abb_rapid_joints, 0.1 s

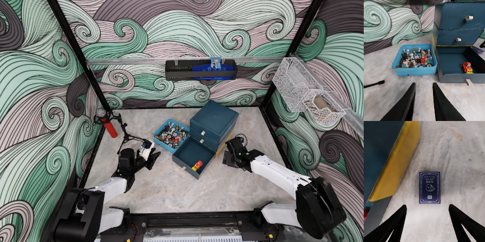R joints 23 75 41 -33 19 37, 278 -238 75, 48 -14 -87, -29 -96 -1, 80. L joints -8 72 16 33 29 12, 312 173 118, 72 -60 -34, -64 -77 0, 32. Camera -130 38 871, 65 0 -76, -2 -100 -1
T_ROB_R: MoveAbsJ [23.5,74.9,40.8,-32.8,18.5,36.9], vmax, fine, tool0;
T_ROB_R: g_MoveTo 79.9;
T_ROB_L: MoveAbsJ [-8.1,72.4,15.8,33.4,29.3,11.7], vmax, fine, tool0;
T_ROB_L: g_MoveTo 32.0;

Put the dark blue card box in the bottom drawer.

T_ROB_R: MoveAbsJ [19.3,80.3,42.1,-30.4,15.6,33.9], vmax, fine, tool0;
T_ROB_R: g_MoveTo 80.0;
T_ROB_L: g_MoveTo 32.4;
